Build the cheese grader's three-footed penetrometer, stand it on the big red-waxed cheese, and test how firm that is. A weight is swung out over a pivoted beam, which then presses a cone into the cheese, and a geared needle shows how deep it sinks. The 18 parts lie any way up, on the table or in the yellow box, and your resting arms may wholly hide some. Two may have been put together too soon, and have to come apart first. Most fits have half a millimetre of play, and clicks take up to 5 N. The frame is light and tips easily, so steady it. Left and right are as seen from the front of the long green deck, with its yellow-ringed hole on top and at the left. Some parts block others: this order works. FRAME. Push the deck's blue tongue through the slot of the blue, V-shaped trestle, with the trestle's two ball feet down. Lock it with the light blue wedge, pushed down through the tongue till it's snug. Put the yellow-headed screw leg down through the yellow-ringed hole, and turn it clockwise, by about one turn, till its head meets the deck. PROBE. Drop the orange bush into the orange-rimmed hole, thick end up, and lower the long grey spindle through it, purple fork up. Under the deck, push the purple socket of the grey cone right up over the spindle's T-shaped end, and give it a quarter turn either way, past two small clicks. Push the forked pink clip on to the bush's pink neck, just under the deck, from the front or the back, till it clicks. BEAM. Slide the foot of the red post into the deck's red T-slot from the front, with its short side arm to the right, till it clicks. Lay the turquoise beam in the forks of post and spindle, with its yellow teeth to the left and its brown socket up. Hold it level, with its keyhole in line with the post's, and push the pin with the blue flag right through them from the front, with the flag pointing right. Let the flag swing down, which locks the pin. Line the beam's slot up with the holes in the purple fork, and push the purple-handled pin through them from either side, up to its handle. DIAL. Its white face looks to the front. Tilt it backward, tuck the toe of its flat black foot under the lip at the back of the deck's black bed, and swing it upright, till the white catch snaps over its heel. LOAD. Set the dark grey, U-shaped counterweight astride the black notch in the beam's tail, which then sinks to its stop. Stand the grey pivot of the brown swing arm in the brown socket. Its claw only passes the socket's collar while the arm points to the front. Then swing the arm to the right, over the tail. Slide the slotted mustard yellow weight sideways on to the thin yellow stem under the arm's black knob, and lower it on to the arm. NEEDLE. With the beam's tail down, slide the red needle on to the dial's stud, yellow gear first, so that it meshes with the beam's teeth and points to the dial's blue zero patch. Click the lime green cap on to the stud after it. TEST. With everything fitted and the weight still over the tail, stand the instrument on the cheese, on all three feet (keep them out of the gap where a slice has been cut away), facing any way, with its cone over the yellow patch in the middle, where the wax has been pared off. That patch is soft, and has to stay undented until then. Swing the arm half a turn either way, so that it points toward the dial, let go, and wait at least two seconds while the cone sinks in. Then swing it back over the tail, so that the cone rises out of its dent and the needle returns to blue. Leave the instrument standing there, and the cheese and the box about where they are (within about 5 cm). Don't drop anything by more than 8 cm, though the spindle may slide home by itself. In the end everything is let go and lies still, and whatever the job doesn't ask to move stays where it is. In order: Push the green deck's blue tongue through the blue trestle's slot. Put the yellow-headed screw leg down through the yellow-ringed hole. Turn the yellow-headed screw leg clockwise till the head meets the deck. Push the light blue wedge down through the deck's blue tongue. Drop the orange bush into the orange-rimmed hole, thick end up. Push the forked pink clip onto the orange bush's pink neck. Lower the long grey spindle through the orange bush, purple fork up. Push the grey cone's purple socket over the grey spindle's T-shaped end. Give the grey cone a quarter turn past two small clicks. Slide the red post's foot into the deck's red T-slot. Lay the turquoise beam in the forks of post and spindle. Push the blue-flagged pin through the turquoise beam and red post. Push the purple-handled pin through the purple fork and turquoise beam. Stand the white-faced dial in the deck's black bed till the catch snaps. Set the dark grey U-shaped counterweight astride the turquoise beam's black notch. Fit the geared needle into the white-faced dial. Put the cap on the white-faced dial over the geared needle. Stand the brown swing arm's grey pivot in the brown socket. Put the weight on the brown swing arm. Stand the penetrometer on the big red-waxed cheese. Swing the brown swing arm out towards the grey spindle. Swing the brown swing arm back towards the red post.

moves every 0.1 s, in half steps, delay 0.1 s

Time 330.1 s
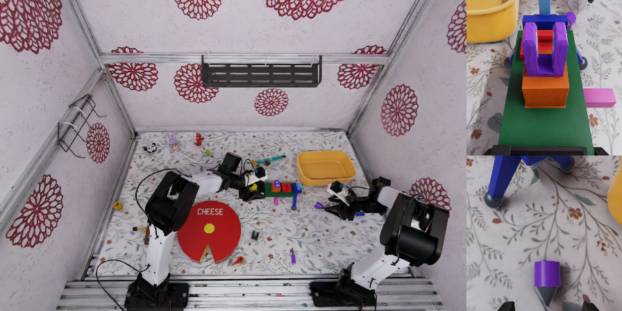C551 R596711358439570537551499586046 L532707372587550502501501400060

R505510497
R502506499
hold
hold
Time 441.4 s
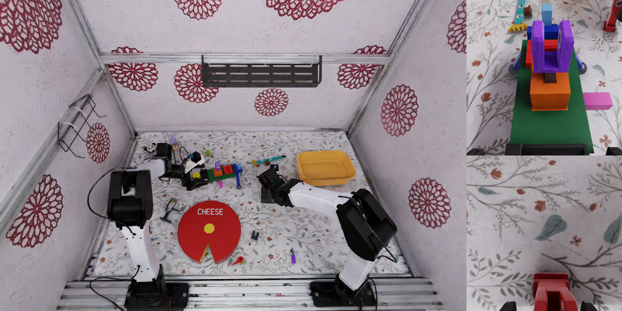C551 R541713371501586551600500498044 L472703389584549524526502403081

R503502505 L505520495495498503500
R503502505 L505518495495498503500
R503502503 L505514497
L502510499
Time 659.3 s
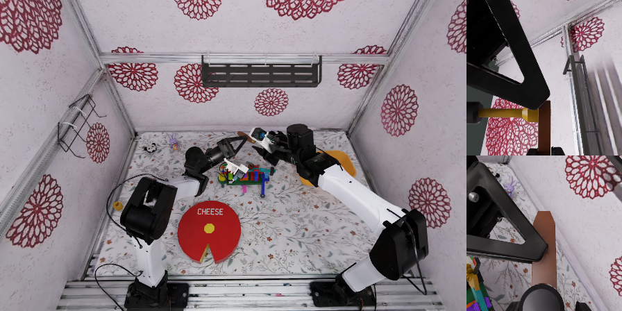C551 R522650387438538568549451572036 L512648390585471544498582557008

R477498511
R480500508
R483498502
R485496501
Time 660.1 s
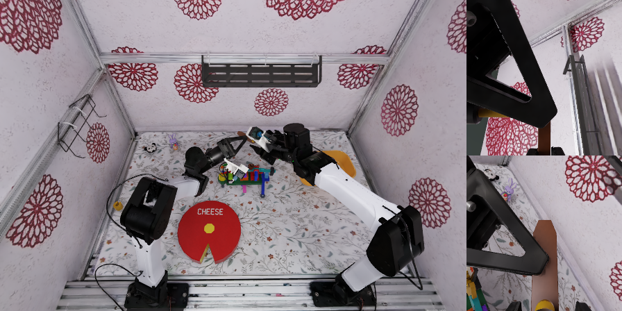C551 R520650388437537568549450572036 L512648390585471544498582557008

hold
hold
R500498500500500502471
R500500500498500500471
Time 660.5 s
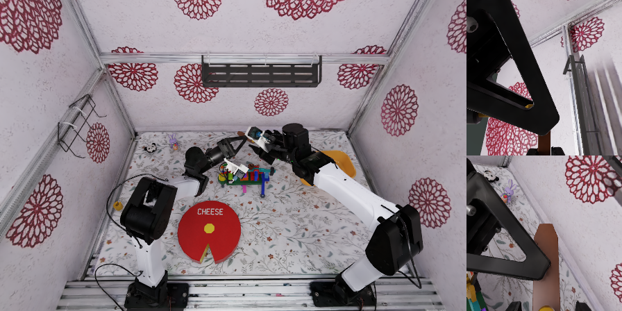C551 R519650389437537569549450572029 L512648390585471544498582557008

R500500500498498500486
R502500500500500500492
R502500500500500500492
R502500500500500500492
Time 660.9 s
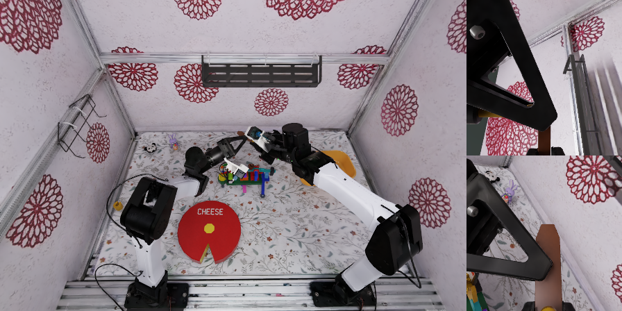C551 R519650388437537568549451572017 L512648390585471545498582557008

L500502498500502502516
L500500498501502502516
L500502498500502502513
hold
hold
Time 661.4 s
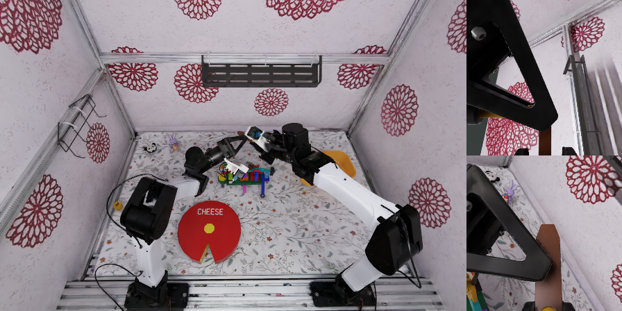C551 R519650388437537568549451572017 L512648390585471544498582557022

hold
hold
hold
hold
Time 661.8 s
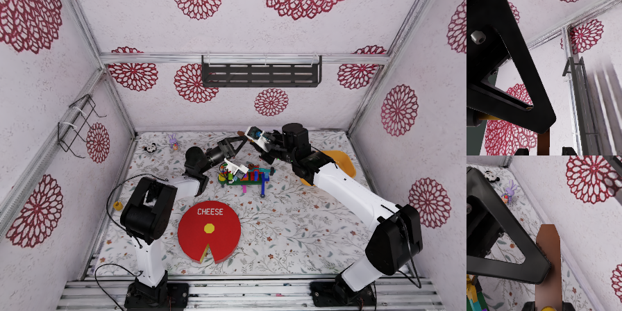C551 R519650388437537568549451572017 L513649390585472544498582557022

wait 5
R500500500 L493500496
R502500500 L485504492
L471510485
L458514476
L447514471503498497500
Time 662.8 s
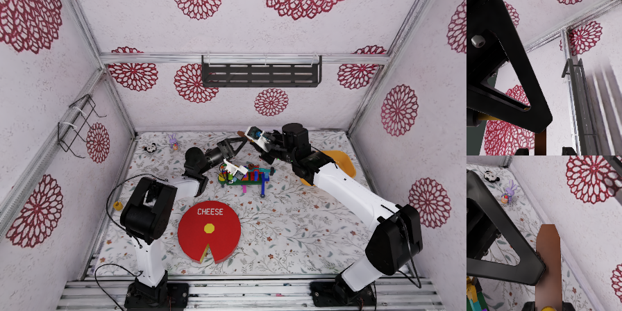C551 R519650388437537568549451572017 L512650389586473543497582556022

L444504468
R501510494487510505490 L448492451492502492500
R502520490473522512490 L450484433480506489500
R506532483457536517490 L456484424457512482500
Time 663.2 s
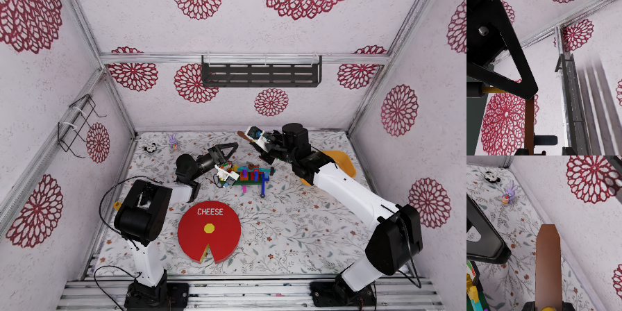C551 R519650388437538568550453572017 L503654385585474546497584554022

R507540477446546520490 L459496427439514478500
R511548472441558523490 L466524443418516473500
R517554471437568524490 L470546454404516472500
R521564470437576524490 L473558465394516469500
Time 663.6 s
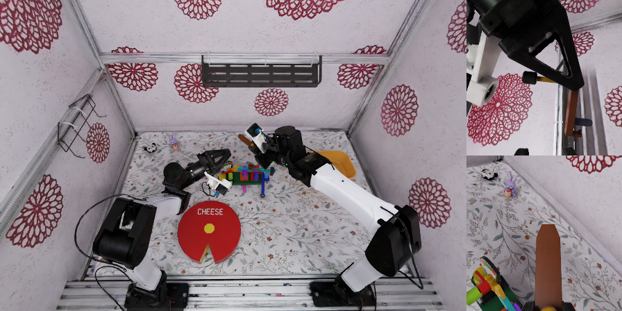C551 R518654385446547569568476570017 L497650374585476547509594532022

R525568471439582523490 L475562467390514468500
R529570472448582521490 L478564470389512466500
R529568472455580518490 L480568473389510466500
R530560476466576515490 L483570477389508466500
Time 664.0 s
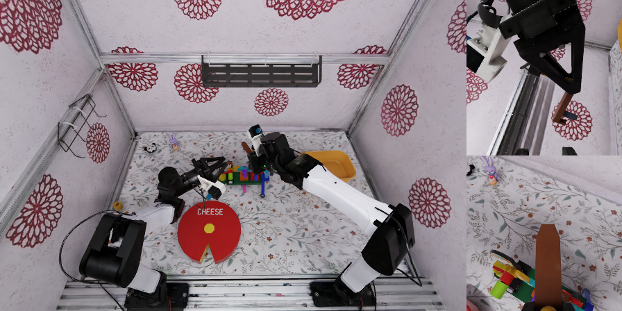C551 R518662380462561570589502546017 L494656368586487550523596485022

R529550480473570512490 L484572480389504466500
R529542482482562508490 L488574483389502464500
R529536482487556505490 L491576484389500464500
R524538487491542502490 L492578490391496465500
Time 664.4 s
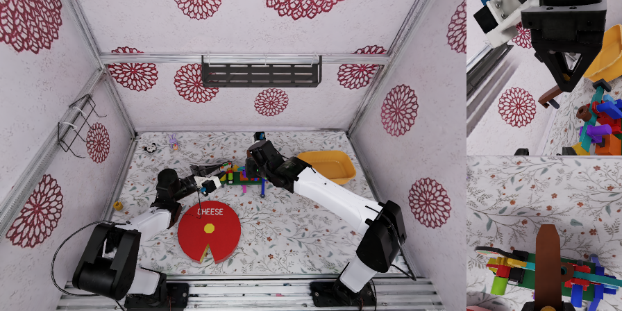C551 R519669377477568570597515517017 L492664366585499552537573442022

R518542492494528499490 L493576494395494465500
R517536498497518495490 L498572501405492468500
R517532498498512491490 L502570509412492471500
R515526497498508491490 L511570525425492477500
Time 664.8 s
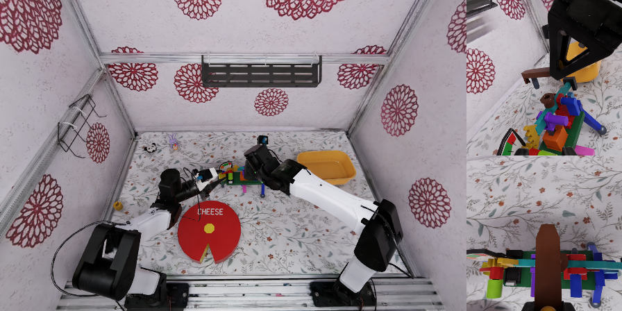C551 R520672376483569570598519505017 L492672366585509551546533418022

R513522497500506492490 L518564537439492480500
R513520497500506492490 L515536532462492485500
R513520497500504490490 L510514517481496492500
R511514496500504492490 L505498503495498495500
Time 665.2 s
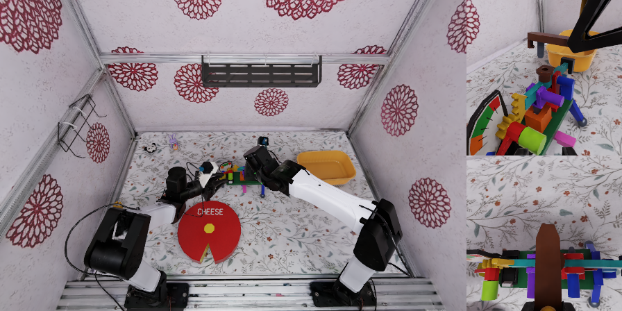C551 R520673376485570570598518503017 L493682371584518551551503414022

R507510497499502494490 L503494503
R505508497 L503494503
R502506499 L503494503
R502506499 L503494503
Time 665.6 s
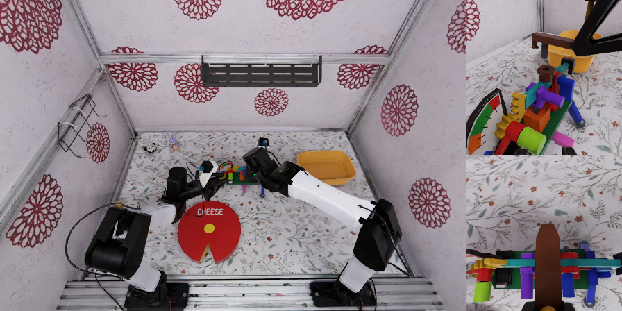C551 R521674376488569571599516502017 L494682371584518551552501415022

R500504498 L503496503
L501498502
hold
hold
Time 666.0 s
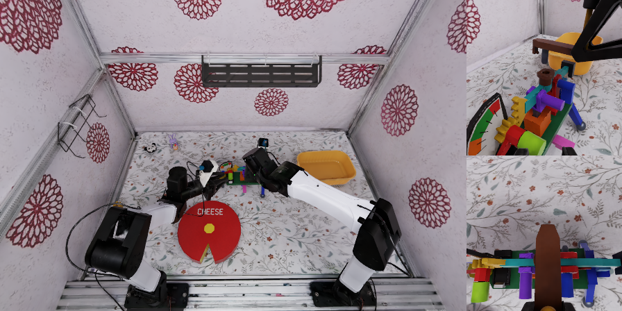C551 R521675376488570571599515502017 L494681371584517551552501415022

hold
hold
hold
R497504497
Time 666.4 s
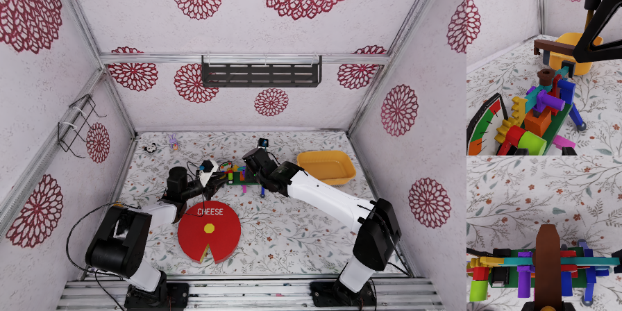C551 R521675376488570570599515502017 L494681371584517551552502415022

R495508497498498500490
R495508497
R497506497
R498504500
hold
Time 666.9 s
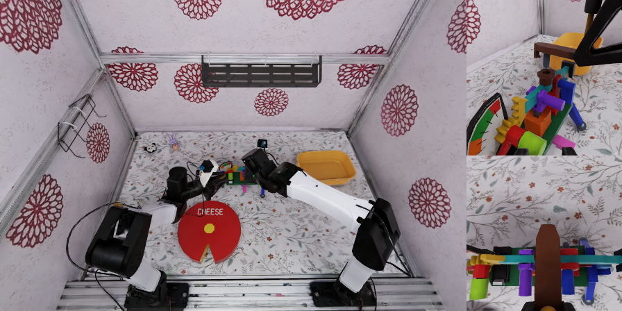C551 R521676375488571570599514502017 L494681371584517551552502415022

hold
R498502500
R498500500
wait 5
R498498500500498502490
hold
hold
hold
hold
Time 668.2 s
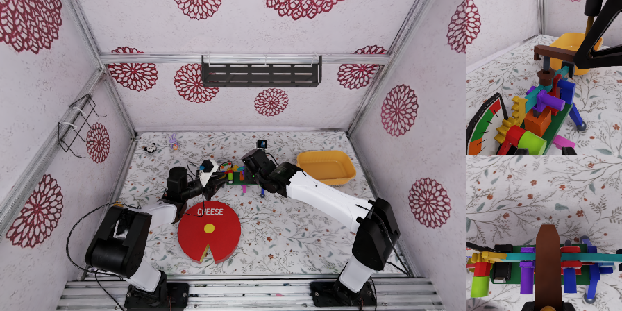C551 R520676375487571569599515503017 L494681371584517551552502415022

R502496500
R502496500
R502496500
R502496500
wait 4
R500496500
R500496500
R500494502
R500494502
R500494502
R498494501
R500494500
R500494500
R500496500
R500496500
hold
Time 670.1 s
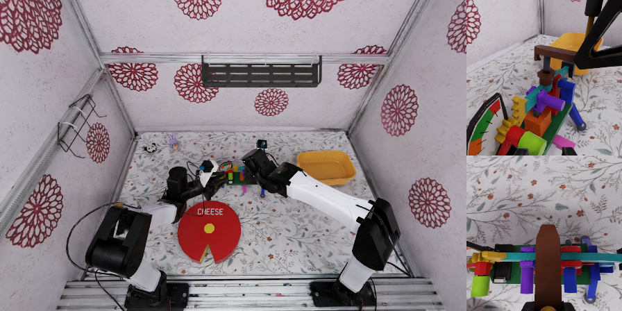C551 R520676375487571569599515503017 L494681371584517551552502415022

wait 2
R500502502
hold
R500508502
R498514501
R498518500
R498522500
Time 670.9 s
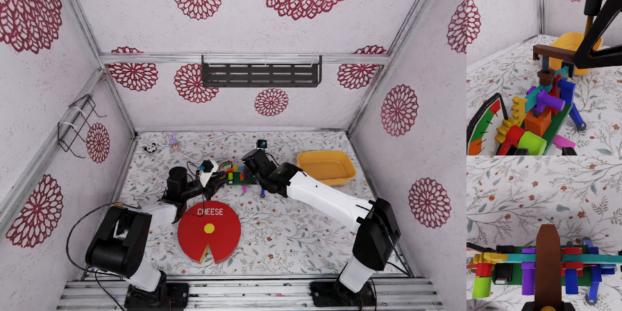C551 R520676375487571570599515503017 L494681371584517551552502415022

R498516500
R500512500
R500510502
R500510500
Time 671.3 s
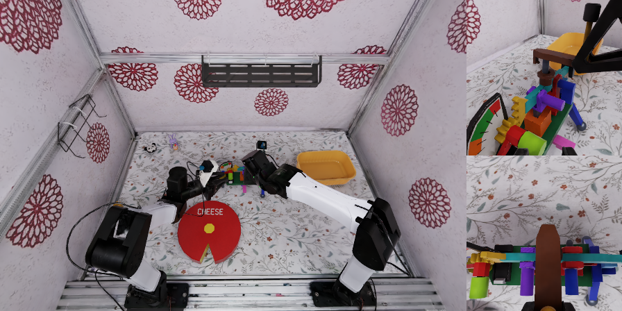C551 R520677375487570570599515503017 L494681371584517551552502415022

R500510500
R500510500
R500510500
R500510500
R502510500
R500508500
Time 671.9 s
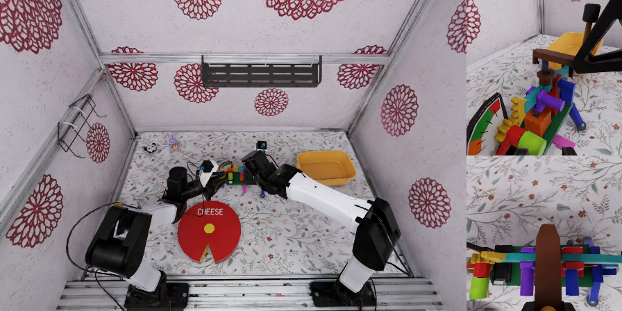C551 R520678375486570570599516503017 L494681371584517551552501415022

R500508500
R500506500
R500506500
R500506500
R500506500
R500506500
R500506500
R500504500
hold
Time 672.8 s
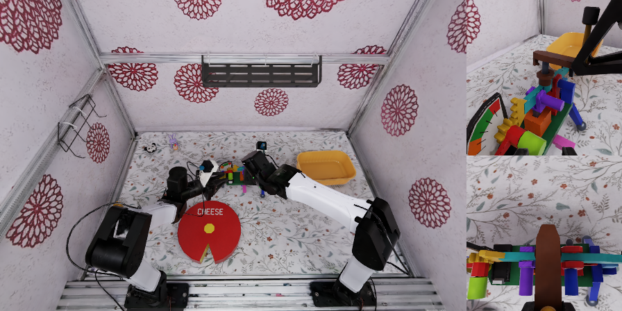C551 R520678375487571570599515503017 L494681371584517551552501415022

hold
hold
hold
hold
hold
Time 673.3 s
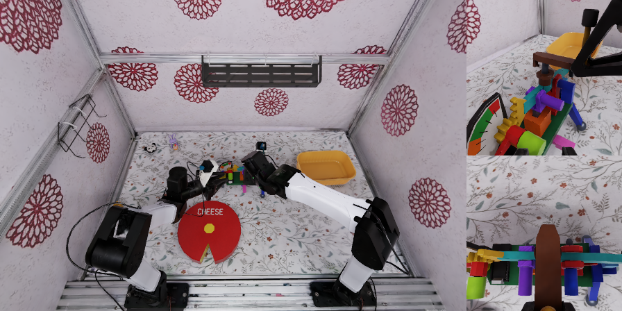C551 R520679375487571569599515503017 L494681371584517551552501415022

hold
hold
hold
R500502500499502498490
R498504501497502495490
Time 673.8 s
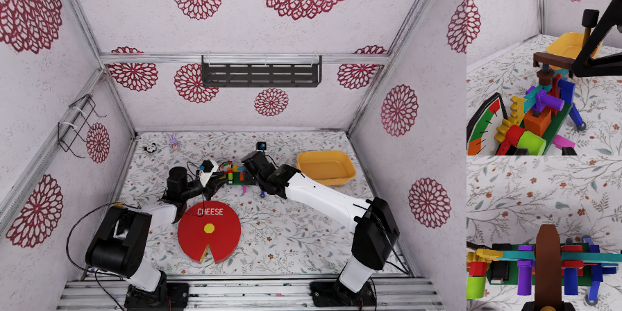C551 R520679375487571569599515503017 L494681371584517551552501415022

R498508501497502495490
R496508501
R498504501
R498504501
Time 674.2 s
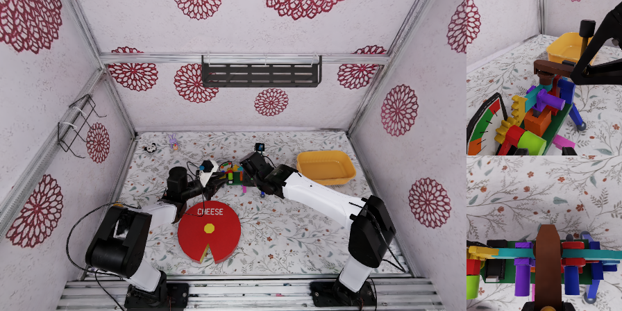C551 R520681375489573568599512503017 L494681371584517551552501415022

R498506501
R498510501
R498510501
R498508501
R498506501
R498506501
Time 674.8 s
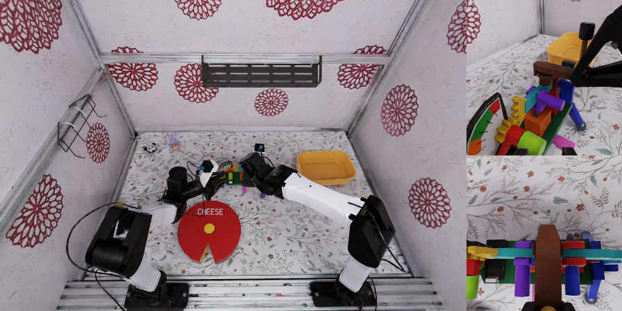C551 R520682375489573568599512503017 L494681371584517551552501415022

R498506501
R500504502
R500504502
hold
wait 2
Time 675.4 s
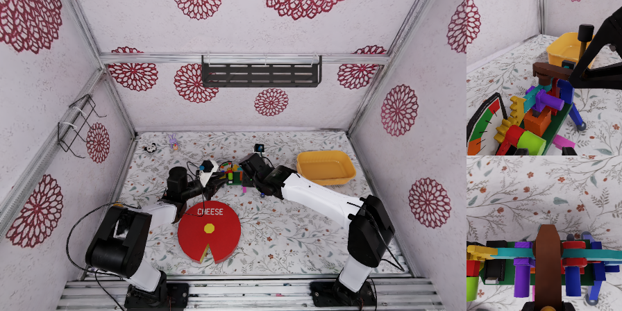C551 R520682375489572568599513502017 L494681371584517551552501415022

hold
hold
R504502499500492502490
R506502499501484502490
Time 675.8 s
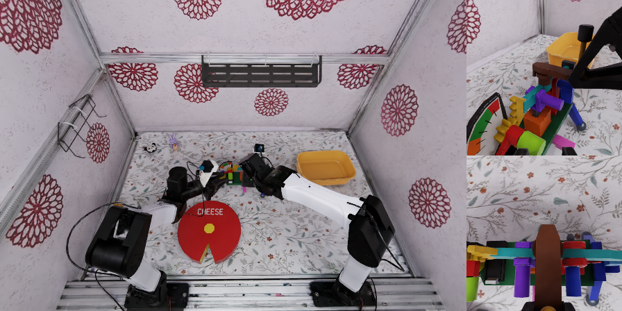C551 R519682376489572569599513502017 L494681371584517551552501415022

R511502498501478504490
R509500496501472504490
R513500497499464504490
R513500497500458502490
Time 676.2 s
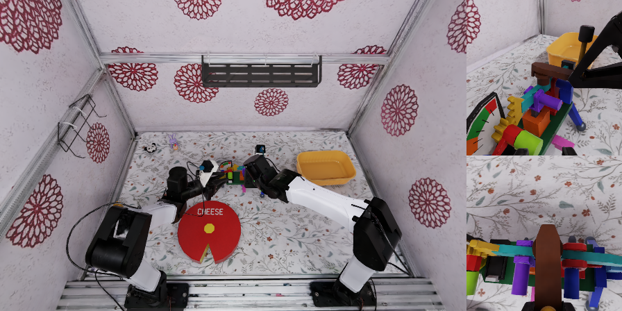C551 R520683376482569570598515510017 L494681371584517551552501415022

R513502499500454500490
R513502499502452499490
R513502499502450499490
R513502499502450499490
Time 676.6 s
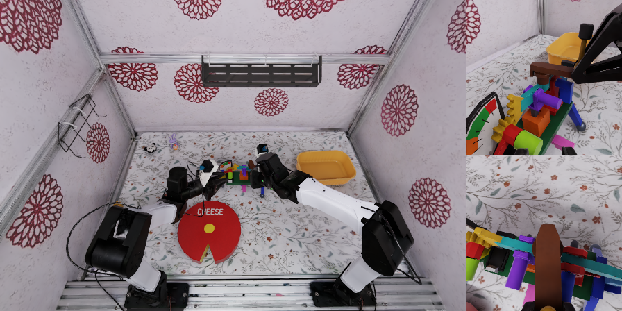C551 R522683377469568567595515529017 L494681371584517551552501415022

R511502498504450499490
R511502498504450499490
R511502496504450499490
R511502496504450501490
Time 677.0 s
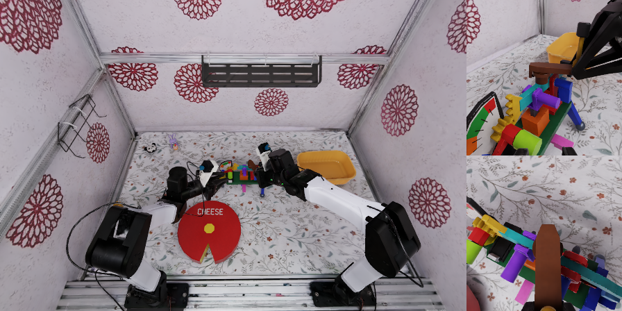C551 R525683378455566560586514548017 L494681371584517551552501415022

R511502498504448501490
R509502498506448499490
R506502501506448499490
R506502501506448499490
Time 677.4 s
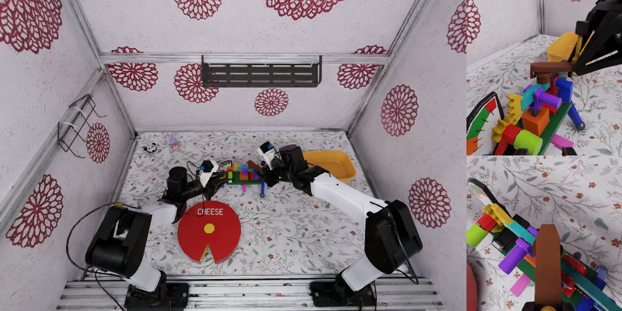C551 R527683379443564551574513566017 L494681371584517551552501415022

R507500504506448499490
R508502502504448499490
R506502501504448501490
R506502501504448501490
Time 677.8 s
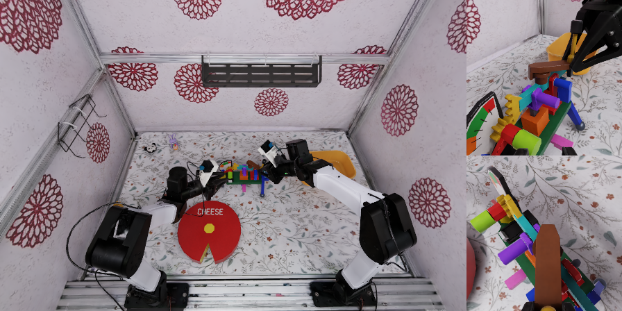C551 R528684381433563540558510581017 L494681371584517551552501415022

R506502499504450501490
R507502497504450501490
R507502497504450501490
R507502497504448501490
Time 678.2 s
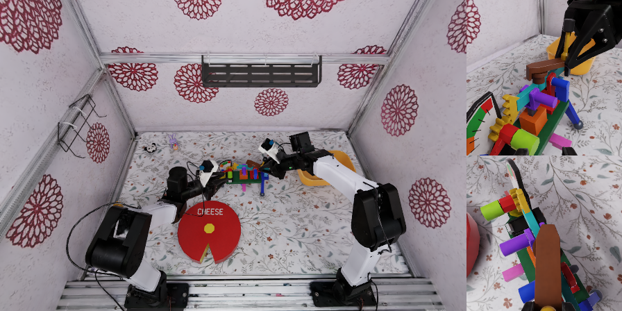C551 R529684384426561526539507592017 L494681371584517551552501415022

R505502495504448501490
R506502493502448500490
R506502491501450502490
R507502489500450502490
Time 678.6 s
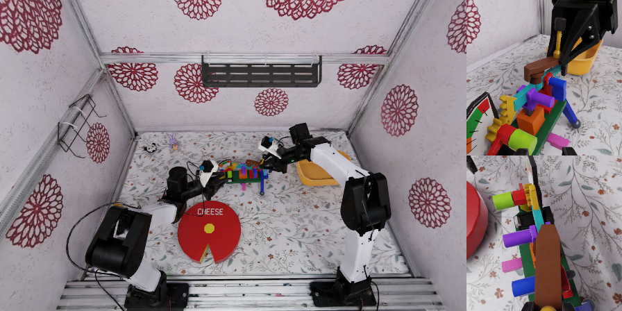C551 R529684388422561511517503599017 L494681371584517551552501415022

R508502481497462503490
R507502477495476503490
R508502473493486503490
R507500479493492503490
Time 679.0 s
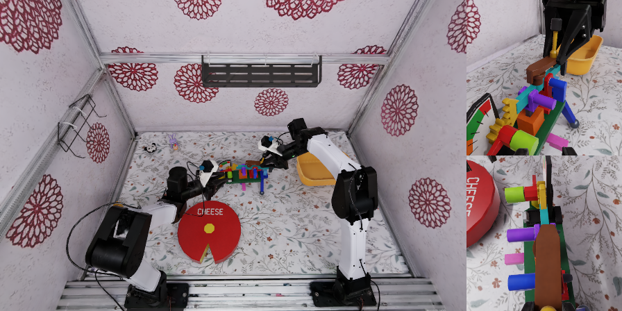C551 R529684389421561501501500600017 L494681371584517551552501415022

R506500481491494502490
R506500483489496504490
R506500485489498504490
R504500484489500502490
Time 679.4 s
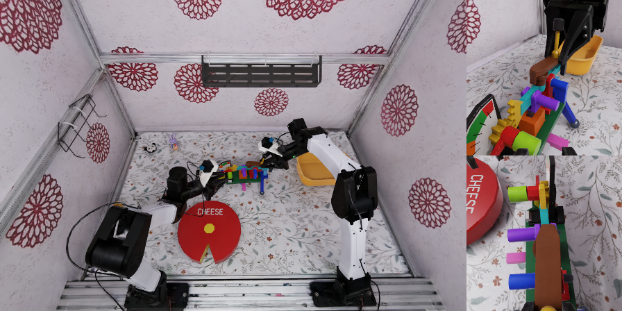C551 R529684388421561499498499600017 L494681371584517551552501415022

R503500486492500500490
R503500488494500501490
R502500490
R499500494
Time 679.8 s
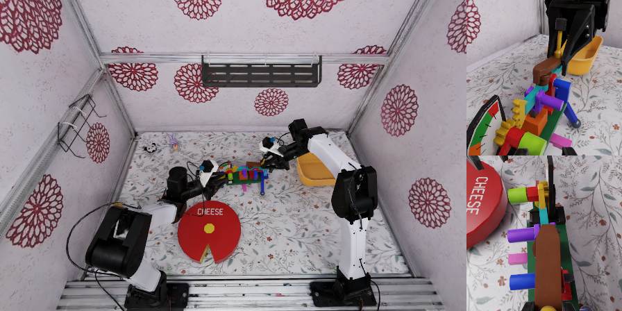C551 R530684387420560497498502600017 L494681371584517551552501415022

R499500496
hold
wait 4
R500500500500500500526
R500498502500500500526
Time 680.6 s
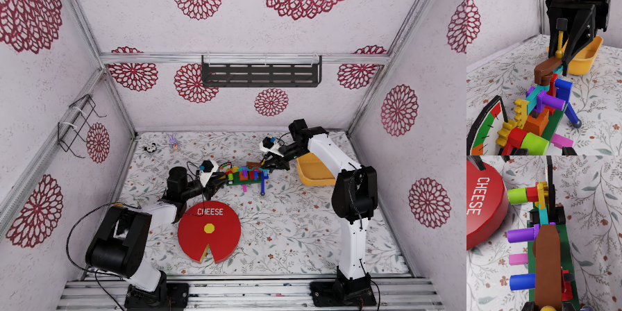C551 R530684386420560496498503600020 L494681371584517551552501415022

R501496506502500500519
R496492516508500502500
R495490519512500503500
R495490521512500503500
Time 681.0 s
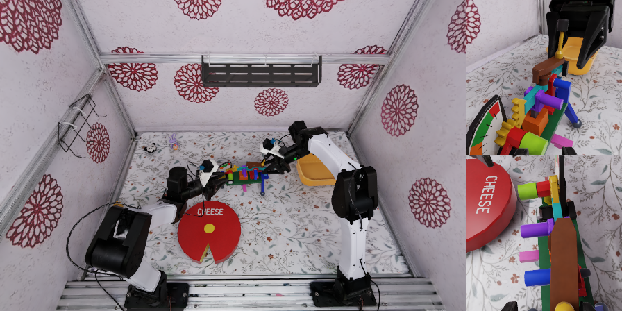C551 R531685384421561493498508600042 L494681371584517551552501415022

R495490523514500503500
R495490523514500503500
R495490521512500503500
R496492516508500502500
R498496510
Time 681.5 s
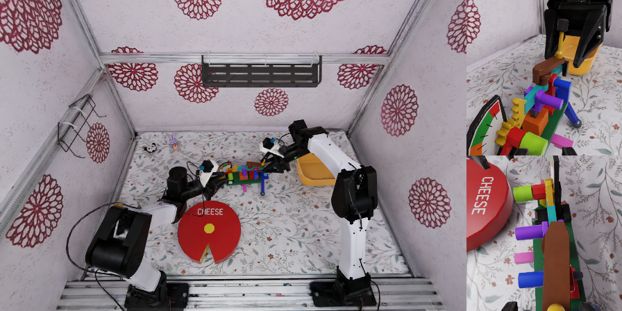C551 R530684386420560495498505600042 L494681371584517551552501415022

hold
hold
hold
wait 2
R507494497 L464510498490480500530
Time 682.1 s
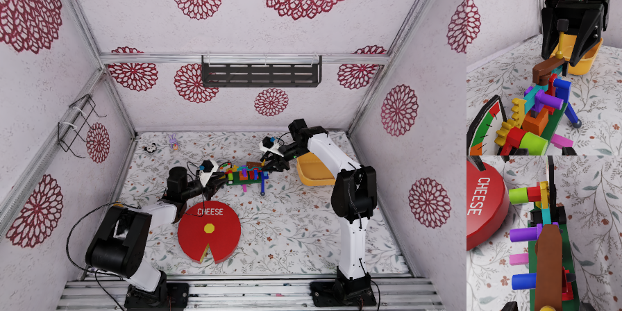C551 R530684387420560496498503600042 L494681371584517551552501415022

R515490497 L429522496481458502530
R529480499 L386536486471434501517
R542474497 L355540487465416500500
R550470495 L336548489461404499500
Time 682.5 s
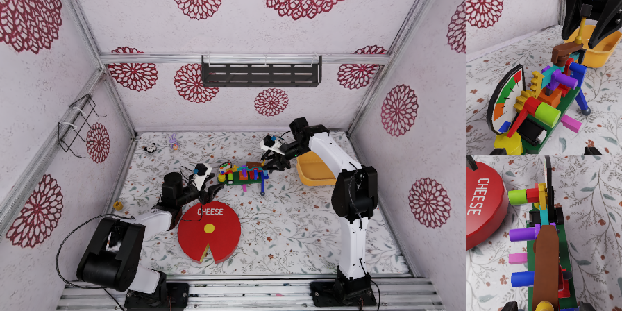C551 R532682388420560497498502600042 L484684369573523564567495426052

R551470491 L330560491459396499500
R534482485 L323572486458392496500
R518492484494496501500 L317578482458390496500
R506502481494496501500 L312578477462388497500
